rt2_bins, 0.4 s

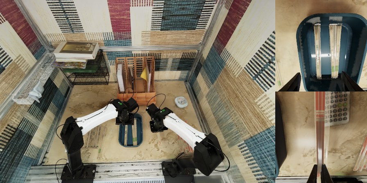R 213 -192 111, 12 -3 -99, 6 -100 4, 9. L 261 16 124, 12 -4 -99, -4 -100 3, 69. Camera -112 -59 915, 63 -1 -77, -3 -100 -1

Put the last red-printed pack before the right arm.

0 124 89 123 128 128 125 255 130 108 127 128 129 127 60
